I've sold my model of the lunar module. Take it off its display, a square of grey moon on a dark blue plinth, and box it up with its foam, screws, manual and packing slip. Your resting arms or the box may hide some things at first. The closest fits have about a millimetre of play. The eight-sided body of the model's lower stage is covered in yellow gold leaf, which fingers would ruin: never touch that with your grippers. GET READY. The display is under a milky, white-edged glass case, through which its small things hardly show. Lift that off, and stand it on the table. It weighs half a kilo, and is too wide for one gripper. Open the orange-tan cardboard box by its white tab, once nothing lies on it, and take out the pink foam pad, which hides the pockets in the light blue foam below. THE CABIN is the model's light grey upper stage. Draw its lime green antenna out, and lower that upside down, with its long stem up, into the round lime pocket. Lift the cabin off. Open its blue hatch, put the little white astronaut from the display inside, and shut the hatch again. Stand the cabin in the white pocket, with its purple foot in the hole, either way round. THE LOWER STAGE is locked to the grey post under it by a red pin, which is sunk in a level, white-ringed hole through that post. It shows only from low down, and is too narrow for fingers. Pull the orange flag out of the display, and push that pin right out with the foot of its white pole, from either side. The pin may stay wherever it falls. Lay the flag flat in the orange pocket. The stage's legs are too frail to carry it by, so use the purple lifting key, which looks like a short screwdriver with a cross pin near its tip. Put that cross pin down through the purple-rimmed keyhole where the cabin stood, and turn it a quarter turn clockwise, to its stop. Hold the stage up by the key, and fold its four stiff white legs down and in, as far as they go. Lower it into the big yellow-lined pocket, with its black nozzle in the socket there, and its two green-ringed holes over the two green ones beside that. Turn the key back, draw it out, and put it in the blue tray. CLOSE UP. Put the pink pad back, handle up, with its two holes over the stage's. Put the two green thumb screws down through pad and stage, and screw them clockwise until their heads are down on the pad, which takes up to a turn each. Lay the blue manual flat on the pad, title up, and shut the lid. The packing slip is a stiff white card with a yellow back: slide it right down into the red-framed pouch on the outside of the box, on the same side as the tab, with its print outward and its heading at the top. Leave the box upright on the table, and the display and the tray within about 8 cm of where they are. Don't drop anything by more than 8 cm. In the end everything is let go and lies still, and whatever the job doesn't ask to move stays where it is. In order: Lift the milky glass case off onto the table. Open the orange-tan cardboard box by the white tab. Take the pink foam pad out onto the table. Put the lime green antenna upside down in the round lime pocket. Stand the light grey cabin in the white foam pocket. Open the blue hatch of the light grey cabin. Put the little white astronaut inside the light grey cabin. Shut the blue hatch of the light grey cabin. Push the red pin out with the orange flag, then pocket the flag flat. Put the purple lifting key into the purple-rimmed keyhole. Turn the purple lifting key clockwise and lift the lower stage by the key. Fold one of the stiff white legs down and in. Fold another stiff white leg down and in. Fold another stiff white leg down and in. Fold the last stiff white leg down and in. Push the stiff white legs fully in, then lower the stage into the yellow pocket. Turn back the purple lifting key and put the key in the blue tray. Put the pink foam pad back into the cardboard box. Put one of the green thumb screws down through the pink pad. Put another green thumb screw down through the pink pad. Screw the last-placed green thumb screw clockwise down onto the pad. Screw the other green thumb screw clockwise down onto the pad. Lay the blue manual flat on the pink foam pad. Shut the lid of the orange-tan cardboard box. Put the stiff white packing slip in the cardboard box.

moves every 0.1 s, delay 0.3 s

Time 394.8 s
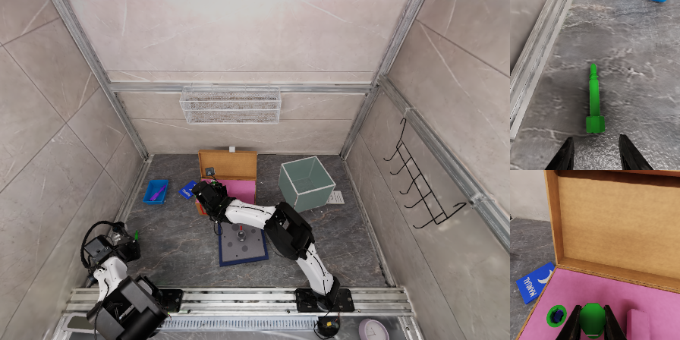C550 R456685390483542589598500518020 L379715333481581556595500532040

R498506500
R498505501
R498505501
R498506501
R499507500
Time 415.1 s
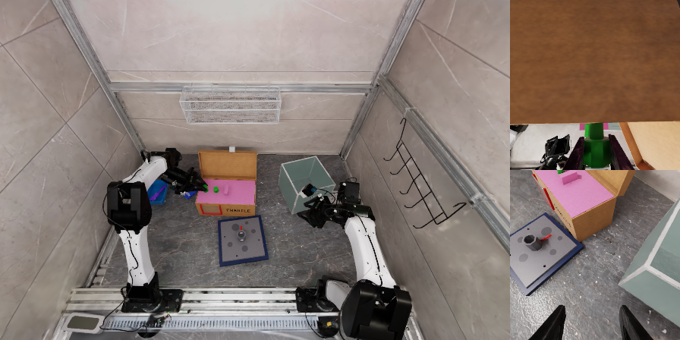C550 R546676353438565545561502579049 L447694391576565502498500600020

L499507502
L499506501
L499505501
L499505501
L499504501
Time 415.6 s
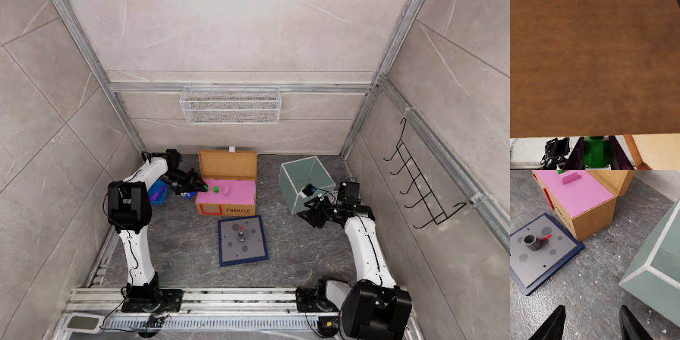C550 R546676353438565545561502579049 L447696391576565502498499600020

L499503501
L499502501
hold
hold
hold
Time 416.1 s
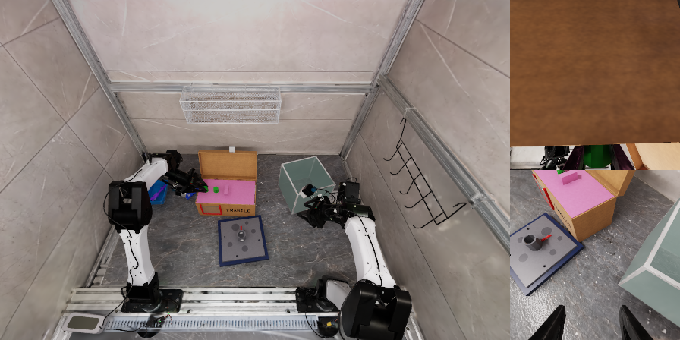C550 R546676353438565545561502579049 L447697391576565502498500600020

hold
L500501501500500500517
L500501501500500500517
L500501501500500500514
hold
L500497499
L500497499
L500497499
L500497499
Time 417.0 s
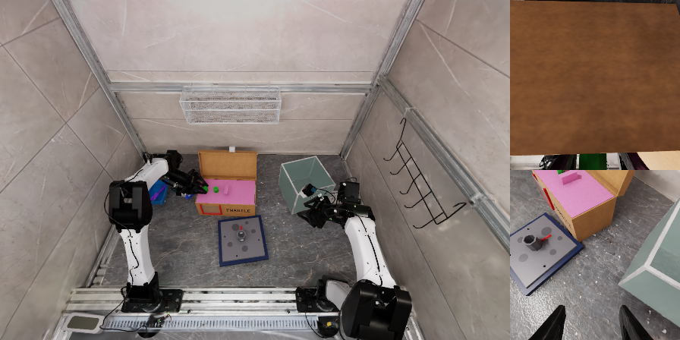C550 R546676353438565545561502579049 L447698391576565502498500600036

L500497499
L500497499
L500497499
L500498499
L500498499
L500498499
L500498499
L501498499
L501498499
L500498499
L500498500
L500498500
L500498500
L500498500
L500498501
L500498501
L500498501
L500498501
L500498501
L500498501
L500498501
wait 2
L500488501502501500500
L500478500502502501500
L500476497509506504500
L499480493514511507500
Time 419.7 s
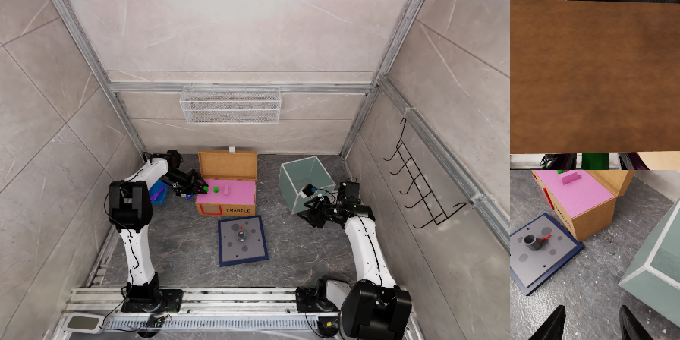C550 R546676353438565545561502579049 L447698391576565501498501600036

L498487489519516511500
L498493489522520514500
L499498489525524516500
L497500490526526518500
L497505490527528519500
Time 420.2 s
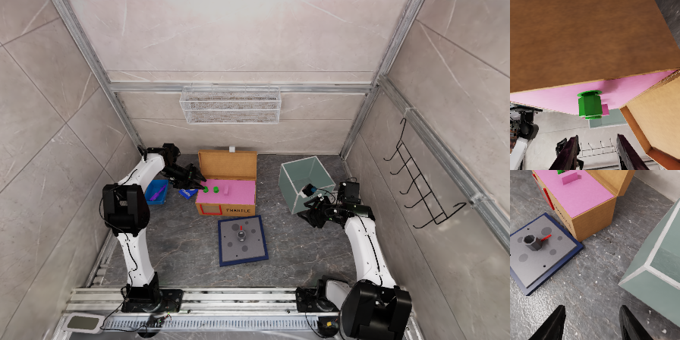C550 R546676353438565545561502579049 L447687391573569505508484598036

L496509491527529520500
L496513492526531521500
L496514494525532522500
L496514497524533523500
L495515497523534523500
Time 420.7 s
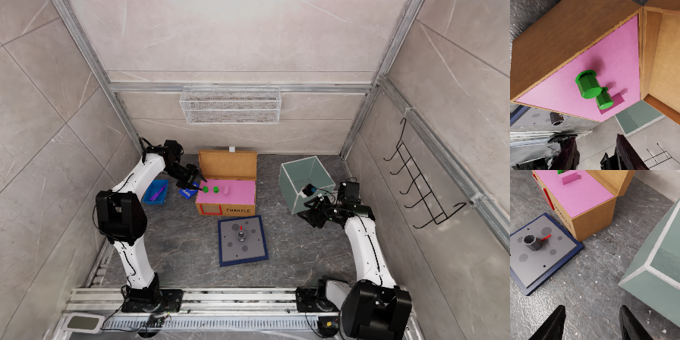C550 R546676353438565545561502579049 L448683386560580507543460581036

L494514499521535524500
L493513500519535525500
L493511504516536526500
L492509507513537526500
L493508514508536525500
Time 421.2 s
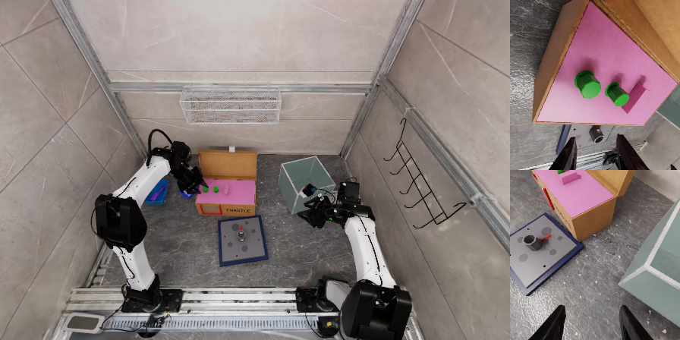C550 R546676353438565545561502579049 L448685383542590509579458544036

L493515519503535526500
L493524517498532524500
L492527512494529523500
L492525508493525519500
L493522508493521516500
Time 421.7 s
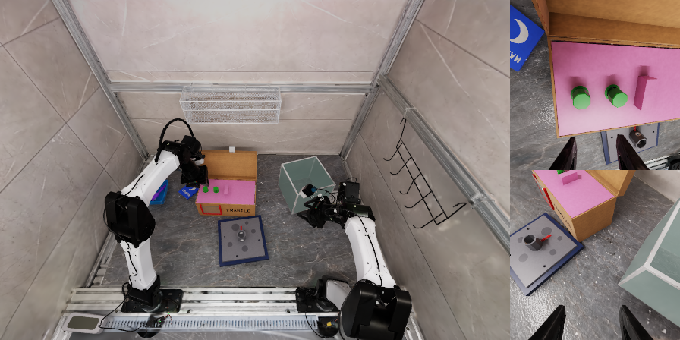C550 R546676353438565545561502579049 L449683386522597510598478500036

L494524504494517513500
L495526502494513511500
L496530501495509509500
L497532504496506507500
L498528505497504505500
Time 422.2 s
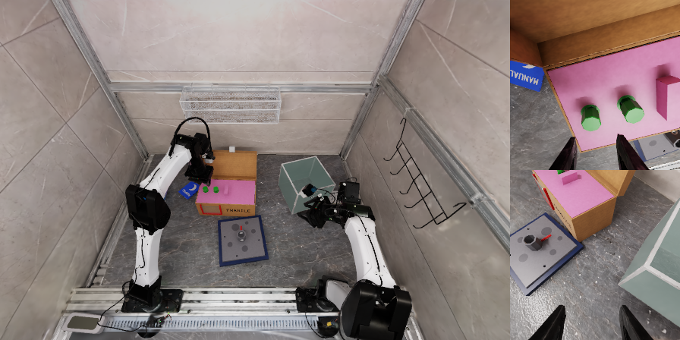C550 R546676353438565545561502579049 L448688390507600503596494474036

L499526504497503504500
L499524504498502504500
L499523504498502504500
L499522503498501504500
L499520504498501503500
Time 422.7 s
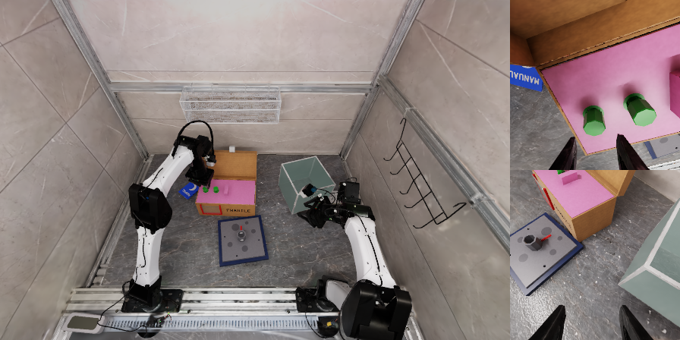C550 R546676353438565545561502579049 L447690389503600500595497469036

L500518503498501503500
L500513502
L500506501
hold
hold
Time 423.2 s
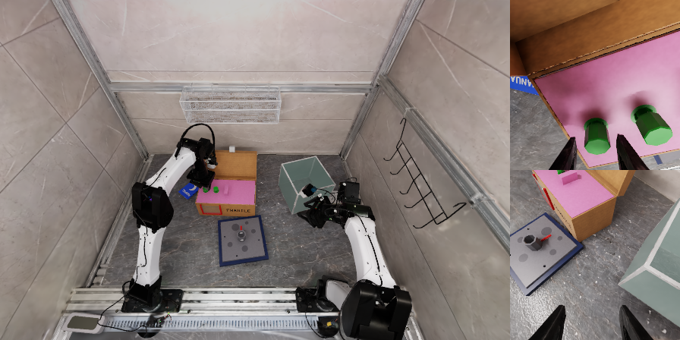C550 R546676353438565545561502579049 L447695390501600498595499468036

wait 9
L500499499500500500494
L500499499500500500494
L500499499500500500488
L500499499500500500488
L500499499500500500488
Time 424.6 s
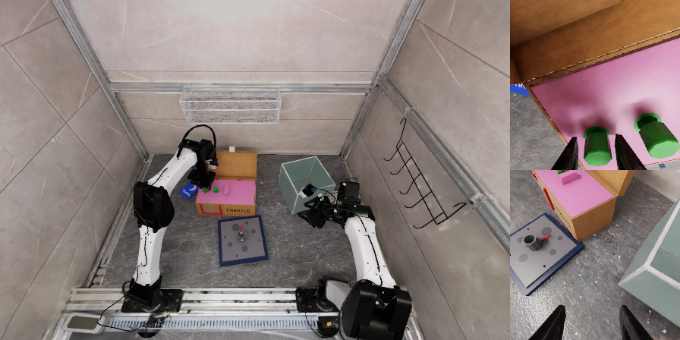C550 R546676353439565545561502579049 L447697391500600499595500468032

L500499499500500500488
L500499499500500500494
L500499499500500500494
L500499499500522500494
L499500498500545500504
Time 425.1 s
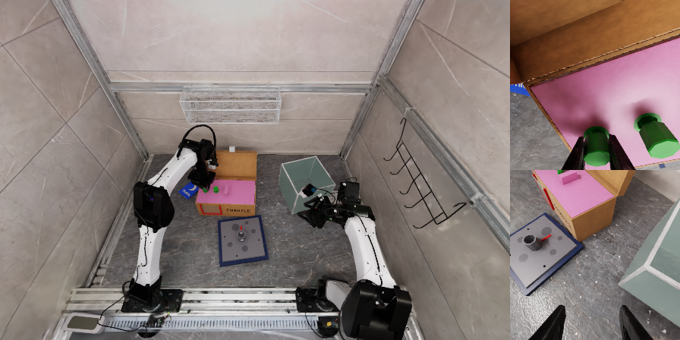C550 R546676353439565545561502579049 L447697391500600499595500468021

L499500498500563501500
L499501498500573501500
L499501498500577501500
L498501497500580501500
L498501498500581501500
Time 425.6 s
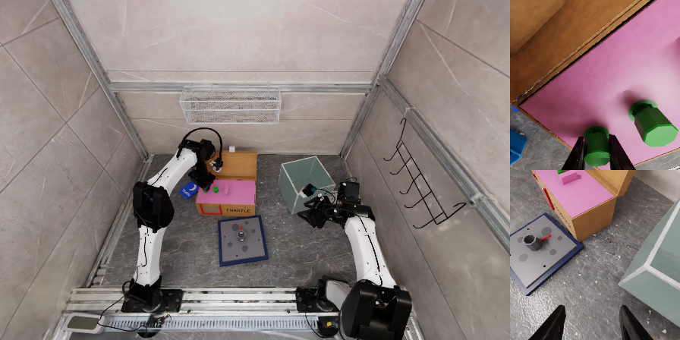C550 R546676353439565545561502579049 L447697390499600499575500434021

L498501498500582501500
L498501498500582502500
L498502498500582502500
L498501499500559501500
L498501499500537501500
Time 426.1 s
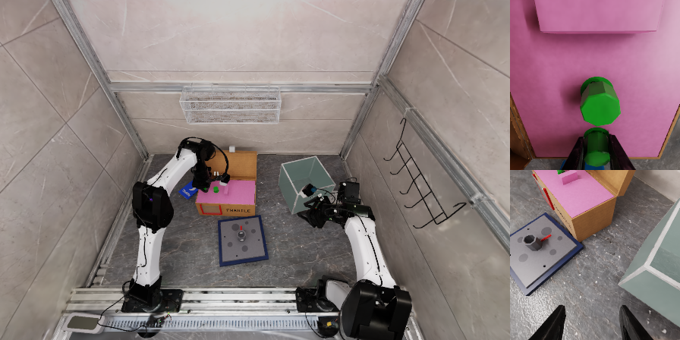C550 R546676353439565545561502579049 L447697389499600501490501401021

L498501499500519500500
L498501499500510500500
L498500500500505500500
L498500500
hold
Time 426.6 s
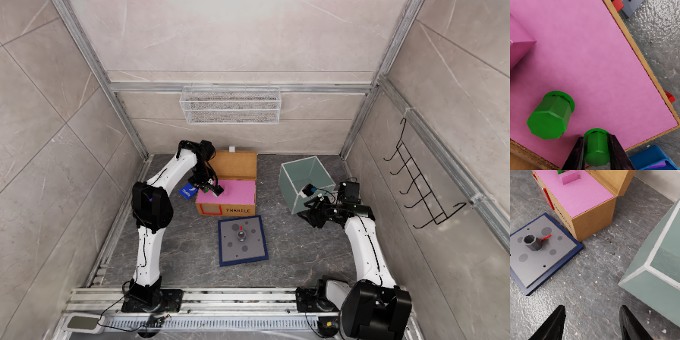C550 R546676353439565545561502579049 L446697388499600502436501423021

hold
hold
L500500499499499500506
hold
hold
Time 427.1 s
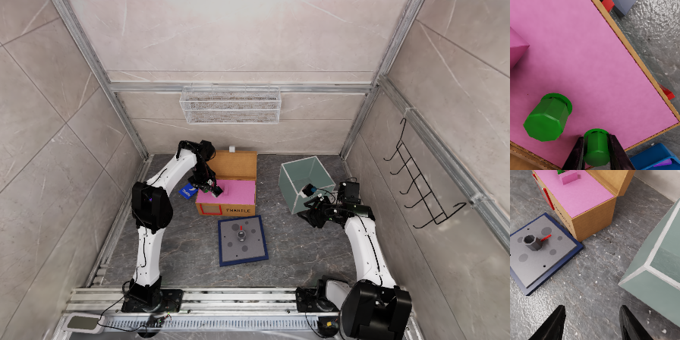C550 R546676353439565545561502579049 L446697388499600502433501426021

hold
hold
L499500499499499501514
L499500500499499501513
L500500500500499500508
L502501503
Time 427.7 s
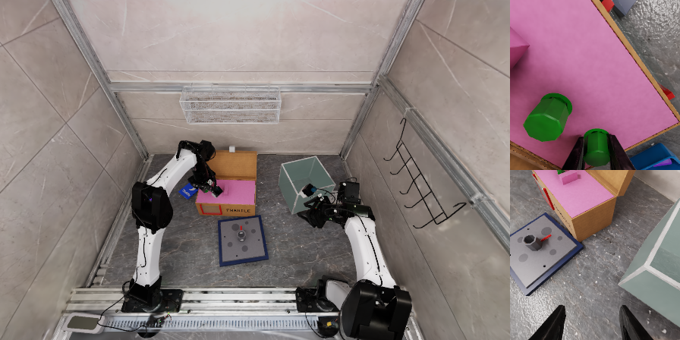C550 R546676353439565545561502579049 L446697388499600502433501426024

L502502503
L502502503
L502501503501478499500
L502501503501456499500
L502500502500438499500
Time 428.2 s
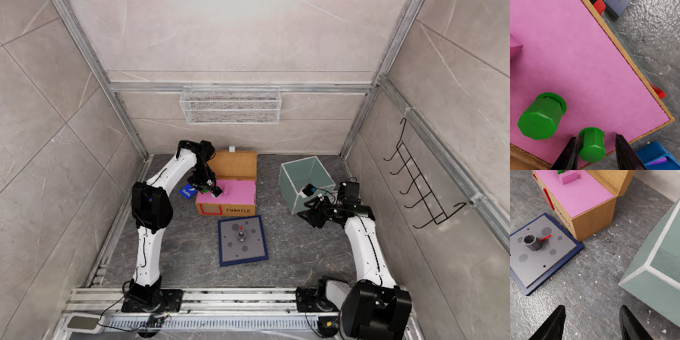C550 R546676353439565545561502579049 L445697387498600501434499425034

L501500502500428498500
L501500502500423498500
L501500502500420498500
L502500501500419498500
L502500501500419498500
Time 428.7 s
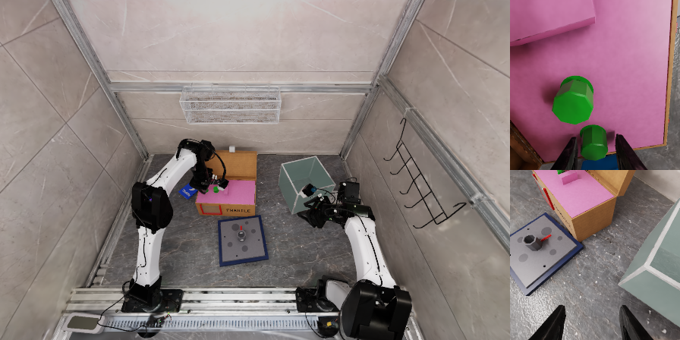C550 R546676353439565545561502579049 L446697388498600501485500401034

L502500501500418498500
L502500501500418498500
L502500501500440499500
L502500501500463499500
L501500502500481499500
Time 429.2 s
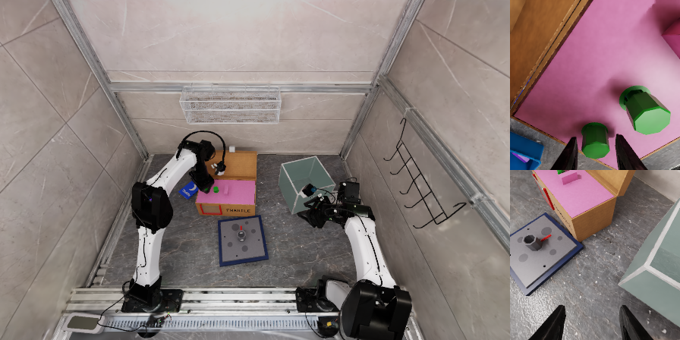C550 R546676353439565545561502579049 L447697389498600499573500431034

L501500502500491499500
L501500502501496499500
L502500502
L502500502
L501500502
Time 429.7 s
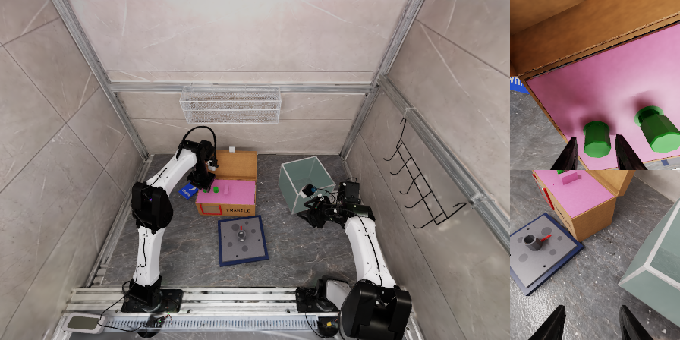C550 R546676353439565545561502579049 L447697389499600498594500466034

L501500502
hold
hold
hold
hold
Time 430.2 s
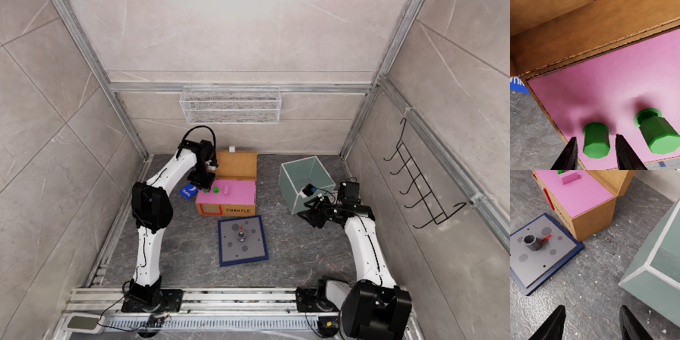C550 R546676353439565545561502579049 L447697389500600499595500468034

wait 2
L499500499499500500494
L500500499499500500494
L500500499499500500488
L500500499499500500488
L499500499499500501488
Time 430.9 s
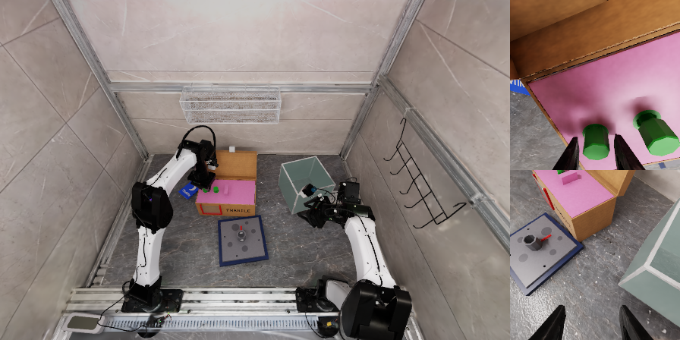C550 R546676353439565545561502579049 L447697390500600499595500468030

L500500499499500501488
L500500499499500501494
L499500499500500500494
L499501499500522501494
L499501499500545501504
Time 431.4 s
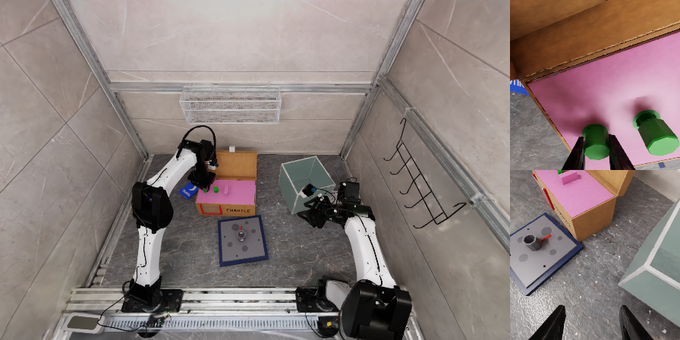C550 R546676353439565545561502579049 L447697390500600499595500468021

L499501499501564501500
L499502499501573501500
L500502499501578501500
L500503498500582502500
L500503497500584502500
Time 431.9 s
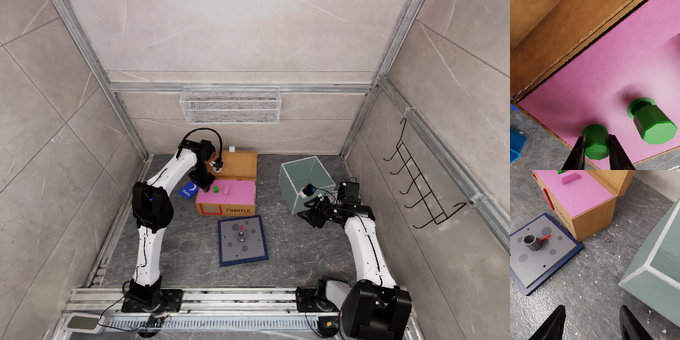C550 R546676353439565545561502579049 L447697390499600499576500435021

L499504498500584502500
L500500500500500500500
L500500500500500500500
L500500500500494500500
hold
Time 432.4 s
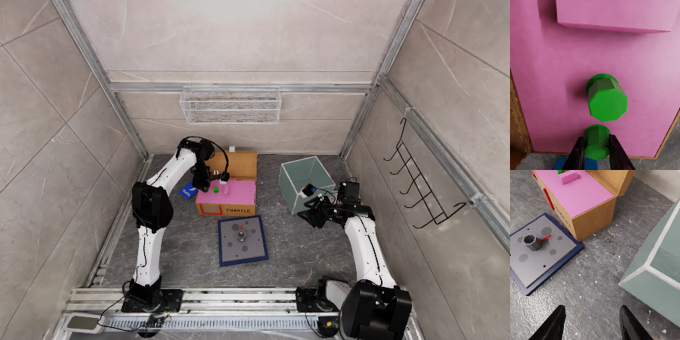C550 R546676353439565545561502579049 L447697389499600501504501400021

hold
L500500500500504500500
L500500500500509500500
L500500500500514500500
L500500500500518500500
L500500500500517500500
L501500500500514500500
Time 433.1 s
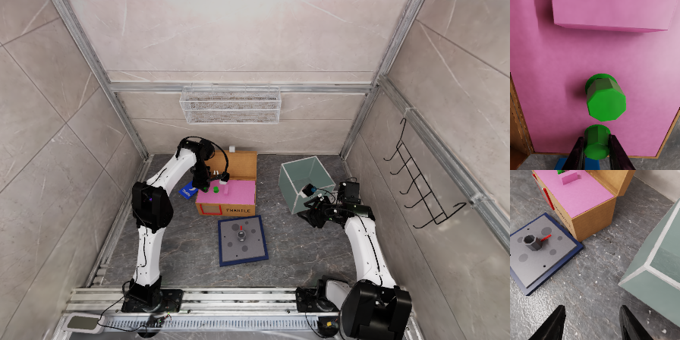C550 R546676353439565545561502579049 L447697389499600501505501400021

L501500500500512501500
L500500500500510501500
L500500500500509501500
L500500500500509501500
L500500500500508501500
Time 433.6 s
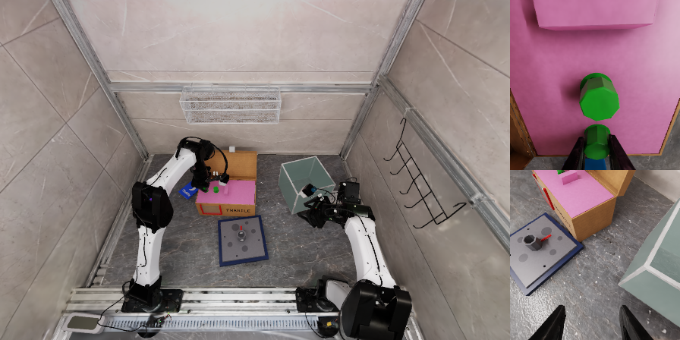C550 R546676353439565545561502579049 L446697389499600501497501400021

L500500500501506500500
L500500500501504500500
hold
hold
hold
